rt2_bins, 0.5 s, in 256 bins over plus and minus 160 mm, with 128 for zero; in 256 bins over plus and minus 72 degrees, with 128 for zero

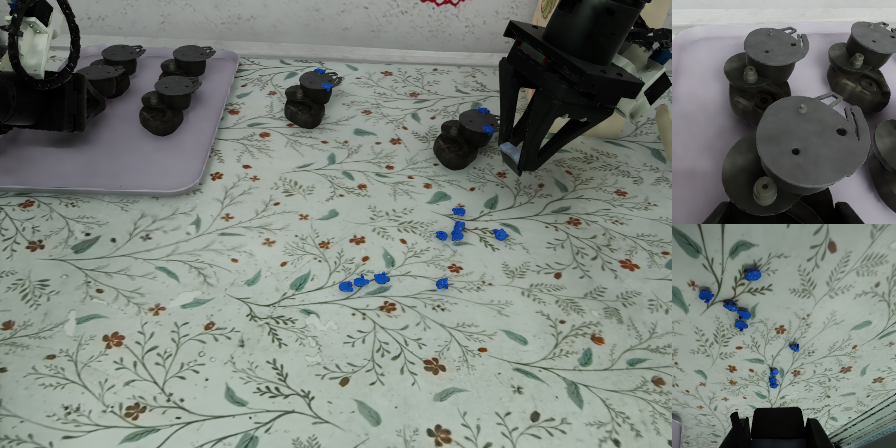R 287 -136 139, -9 27 -96, -94 -35 -1, 29. L 523 355 39, 83 -23 -50, -23 -97 7, 54. Camera -141 37 413, 76 -2 -65, -1 -100 3

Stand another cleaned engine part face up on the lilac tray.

0 129 128 129 128 128 128 255 128 128 127 128 128 128 220
